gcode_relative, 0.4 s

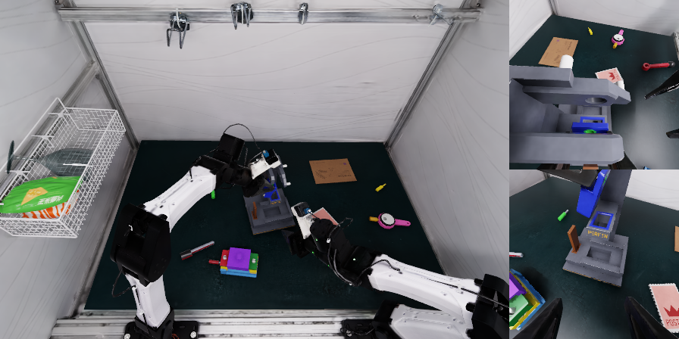R 261 -74 138, 73 44 -53, 51 -86 -1, 65. L 380 1 205, 19 -78 -60, -97 -24 1, 38. Camera -121 56 877, 64 -1 -77, -1 -100 1

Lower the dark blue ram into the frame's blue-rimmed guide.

T1 G91 G1 X0.0 Y0.0 Z0.0 A0.0 B0.0 C0.0 S64.7
T2 G91 G1 X0.5 Y-1.2 Z0.0 A-7.7 B-2.1 C-0.1 S23.6
